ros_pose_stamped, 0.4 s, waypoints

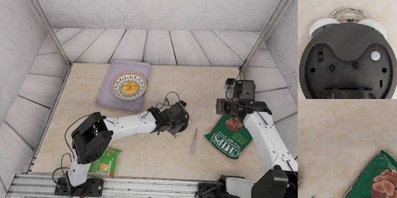R 335 -315 181, 56 -1 -83, 0 -100 1, 45. L 286 -102 83, 40 -32 -86, -62 -78 1, 30. Camera -96 -1 867, 55 3 -83, 4 -100 0
right_pose: {position: {x: 0.3352, y: -0.3154, z: 0.1813}, orientation: {x: 0.956, y: 0.000, z: 0.293, w: 0.003}}
right_gripper: {position: 0.0450}
left_pose: {position: {x: 0.2864, y: -0.1016, z: 0.0828}, orientation: {x: 0.910, y: -0.317, z: 0.251, w: 0.091}}
left_gripper: {position: 0.0305}

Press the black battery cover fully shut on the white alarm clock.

right_pose: {position: {x: 0.3353, y: -0.3152, z: 0.1812}, orientation: {x: 0.956, y: -0.001, z: 0.293, w: 0.004}}
right_gripper: {position: 0.0448}
left_pose: {position: {x: 0.2825, y: -0.0964, z: 0.0484}, orientation: {x: 0.913, y: -0.320, z: 0.240, w: 0.080}}
